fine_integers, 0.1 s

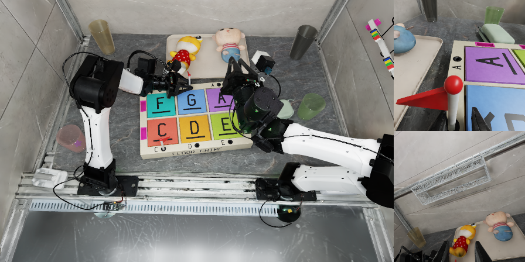R 278 -103 334, 98 16 12, 19 -90 -39, 27. L 401 42 70, 15 -94 -29, -98 -18 5, 23. Camera -197 -1 840, 45 1 -89, 2 -100 1
27808,-10266,33412,-18305,2238,-20045,2697,40081,4219,6970,15823,-12793,11262,2291

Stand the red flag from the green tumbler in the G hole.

27807,-10269,33418,-18298,2231,-20027,2732,40751,4051,8223,15503,-13026,11813,2374
